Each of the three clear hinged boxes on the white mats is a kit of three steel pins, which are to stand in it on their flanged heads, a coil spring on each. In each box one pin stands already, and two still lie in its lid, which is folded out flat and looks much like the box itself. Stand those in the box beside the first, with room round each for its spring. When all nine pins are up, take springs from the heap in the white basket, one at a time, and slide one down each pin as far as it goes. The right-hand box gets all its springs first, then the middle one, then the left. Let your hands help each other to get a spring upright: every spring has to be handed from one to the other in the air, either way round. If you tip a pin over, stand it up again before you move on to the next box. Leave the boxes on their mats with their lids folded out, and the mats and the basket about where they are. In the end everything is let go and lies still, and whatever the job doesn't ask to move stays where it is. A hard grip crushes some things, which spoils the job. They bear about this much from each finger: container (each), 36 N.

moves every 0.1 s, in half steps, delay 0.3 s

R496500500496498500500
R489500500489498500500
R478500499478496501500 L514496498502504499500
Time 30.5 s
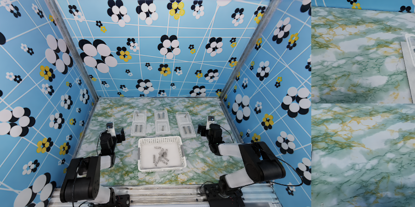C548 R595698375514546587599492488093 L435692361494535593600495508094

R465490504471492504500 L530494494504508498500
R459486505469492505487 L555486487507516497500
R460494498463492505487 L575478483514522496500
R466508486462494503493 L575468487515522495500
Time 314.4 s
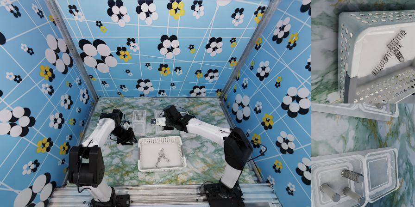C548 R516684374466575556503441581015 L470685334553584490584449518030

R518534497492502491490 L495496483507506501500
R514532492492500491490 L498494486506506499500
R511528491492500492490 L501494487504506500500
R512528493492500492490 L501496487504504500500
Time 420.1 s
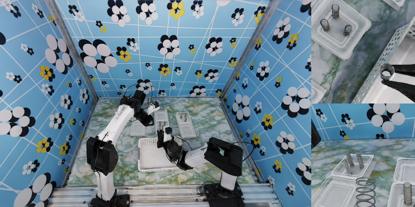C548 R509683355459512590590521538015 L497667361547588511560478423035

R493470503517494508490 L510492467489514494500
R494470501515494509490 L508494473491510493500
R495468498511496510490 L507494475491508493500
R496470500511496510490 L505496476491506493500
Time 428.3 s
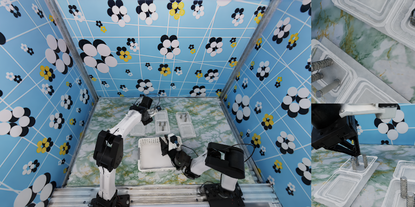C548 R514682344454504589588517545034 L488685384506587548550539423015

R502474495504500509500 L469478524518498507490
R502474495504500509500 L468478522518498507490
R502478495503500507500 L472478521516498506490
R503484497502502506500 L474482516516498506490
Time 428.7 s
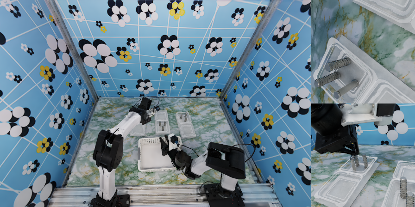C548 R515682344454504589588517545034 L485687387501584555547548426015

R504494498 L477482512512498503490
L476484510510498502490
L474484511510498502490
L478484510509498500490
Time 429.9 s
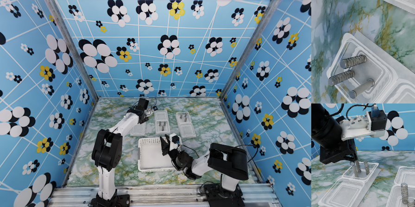C548 R515678343454500589587520545034 L480688390498580560546554429015

L496494502
hold
L499504498
hold
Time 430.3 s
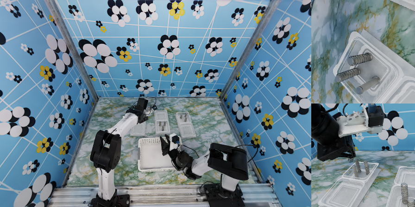C548 R515678343454500589587520545034 L479685391498578562547556431015

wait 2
L500508504
L500514509500502500490
L500524515502502499490
L501532522
L501540522502502499490
L502544521
L503550516
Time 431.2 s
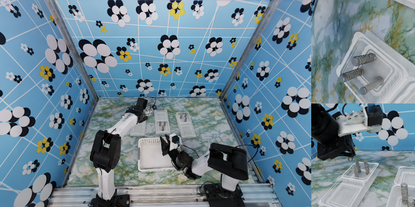C548 R515678343454500589587520545034 L478685392498577564547557433015

L503548516497504499490
L502548514
L504546514
L505544511
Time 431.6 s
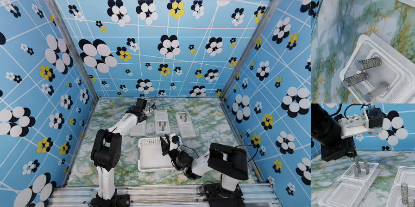C548 R515678343454500589587520545034 L478686394498576565547559434015

L505542507496504500490
L506538504496502500490
L506536504494502501490
L507534501493502499490
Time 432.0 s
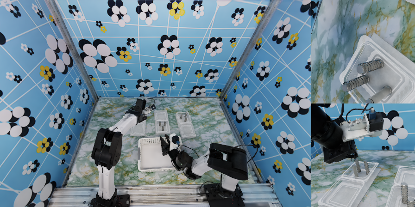C548 R515679343454500589587520545034 L477688396498575566546559434015

L507534501493502499490
L507532501493502499490
L505526502
L505514502
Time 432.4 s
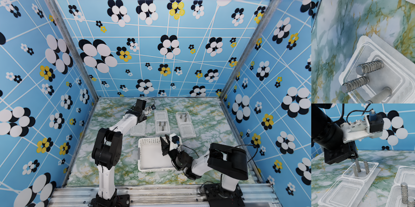C548 R515679343454500589587520545034 L477689396498575566546559434015

L504498505
L502492504
L502492504
L502494504
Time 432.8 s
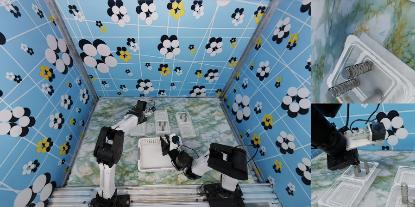C548 R515679343454500589587520545034 L478694396499577563546557432015

L501494502
hold
hold
hold
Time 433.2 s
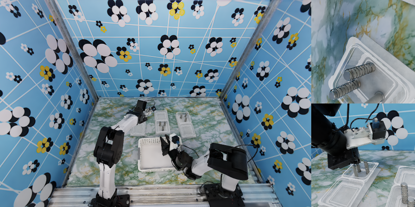C548 R515679343454500589587520545034 L478693397499577564546557432015

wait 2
L493502499
L489502500500498500490
L486500502
L484500503500496500490
L488500503500492496490
L490502502502486490490
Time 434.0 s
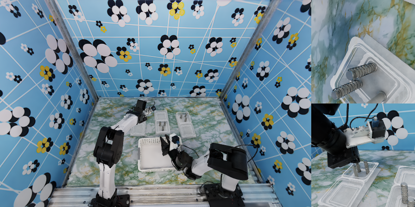C548 R515679343454500589587520545034 L477693397499577564546557432015

L493502503501478482490
L491502504503472477490
L490500507503466471490
L491500508503462466490
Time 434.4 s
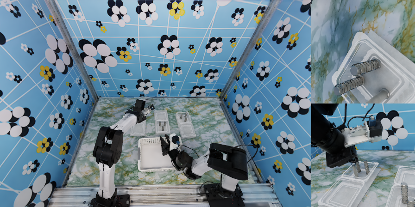C548 R515679343454500589587520545034 L476693397498577564552556435015

L492500508504458463490
L493500509505458461490
L493500509505456461490
L491500510504456459490
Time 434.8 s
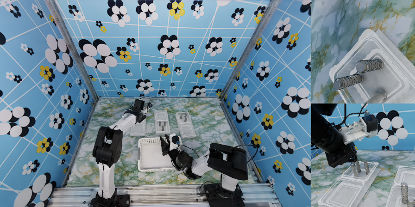C548 R515679343454500589587520545034 L473693398498577564569547446015

L491504508504456459490
L491504508502456460490
L492506508502456460490
L492510506500456461490
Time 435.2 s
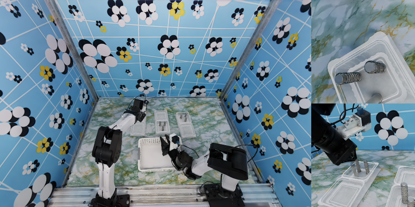C548 R515679343454500589587520545034 L472693398498577564587533463015

L490510507500456461490
L490510507501454462490
L490512507501460467490
L492514506501466471490
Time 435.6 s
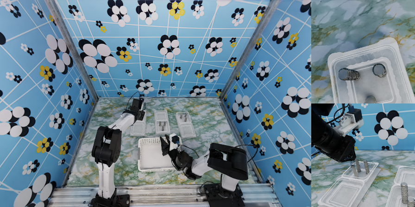C548 R515679343454500589587520545034 L470694398498577564597516483015

L496518506500476480490
L496520506500486489490
L498520505500492496490
L500520504
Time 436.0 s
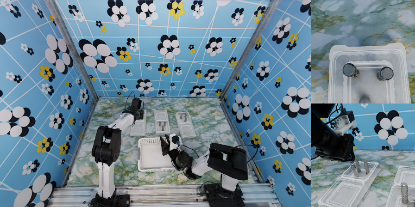C548 R515679343454500589587520545034 L468695398498578563600502501015

L498518505
L500522504500498500490
L499526503
L498530501
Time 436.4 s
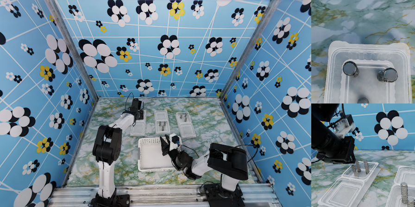C548 R515679343454500589587520545034 L469698398498578563600499504015

L498528501498500501490
L496526502
L496528502497500503490
L496530502
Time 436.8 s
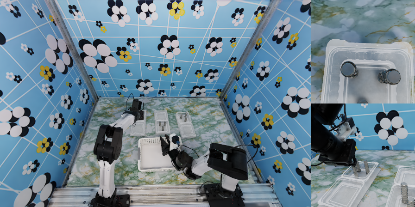C548 R515679343454500589587520545034 L469700399498579562600499504015

L498524501
L498514501
L499506503
L499504503
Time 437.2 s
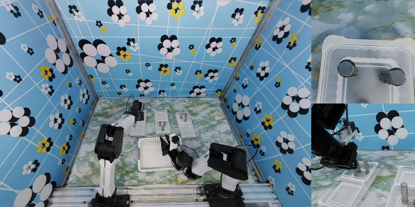C548 R515679343454500589587520545034 L469703399498580560600500504015

L499504503
L499504503
L498506501
L497506499
L497508497
L498508494
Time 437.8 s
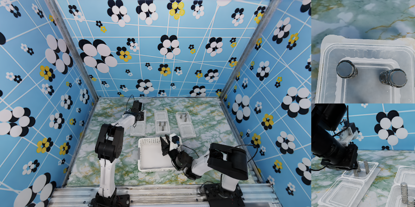C548 R515679343454500589587520545034 L469704399498579561600499504015

L498508494
L498506496
L499504498
hold
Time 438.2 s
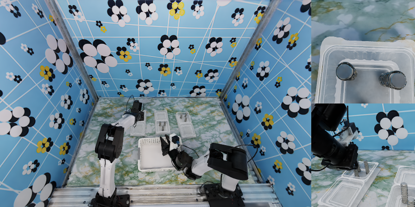C548 R515679343454500589587520545034 L469704399498579561600499504015

hold
hold
L501500497500500500514
L504500498500500500508
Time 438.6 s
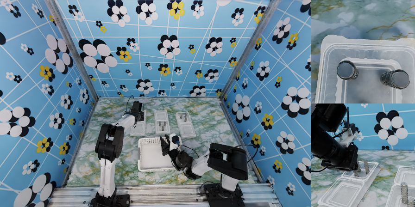C548 R515679343454500589587520545034 L468705399497579561600500504015

L506498498500502500510
L507494501
L505472502506500498500
L506452504509500496500
L507412506517500495500
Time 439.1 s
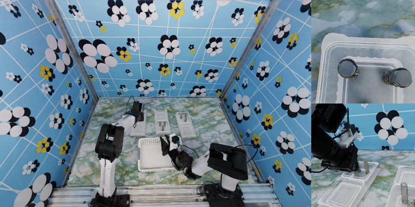C548 R515679343454500589587520545034 L468705399497579561600500504025

L507372506525500493500
L506356484525500493500
L506358463519500494500
L506404439506500498524
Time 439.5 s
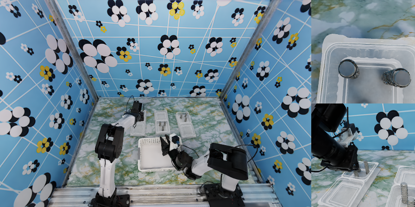C548 R515679343454500589587520545034 L468703399497579562600500504026

L508446433495500498524
L507478431487500501513
L502486440487498499500
L502480449491498500500
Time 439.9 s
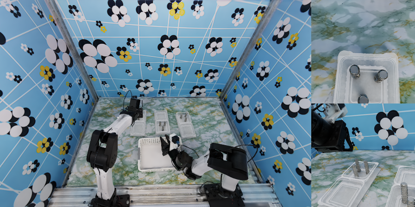C548 R515679343454500589587520545034 L468685395499572569600498504043

L501472462
L502468469499498498500
L503470472
L503472472498498496500
